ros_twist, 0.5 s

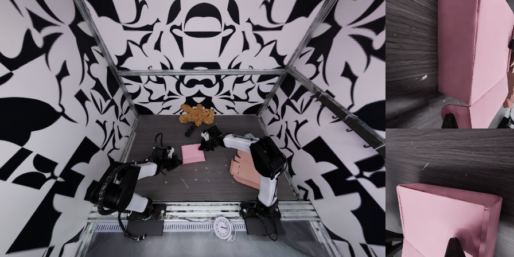R 363 6 55, 12 61 -78, 12 -79 -60, 0. L 271 137 33, 32 -68 -66, 11 -67 74, 0. Camera -48 65 802, 62 -1 -78, -1 -100 0

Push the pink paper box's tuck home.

right_twist: {linear: {x: 0.000, y: 0.000, z: 0.000}, angular: {x: 0.00, y: 0.00, z: 0.00}}
right_gripper: {position: 0.000}
left_twist: {linear: {x: 0.001, y: -0.005, z: 0.001}, angular: {x: 0.00, y: 0.00, z: 0.00}}
left_gripper: {position: 0.000}
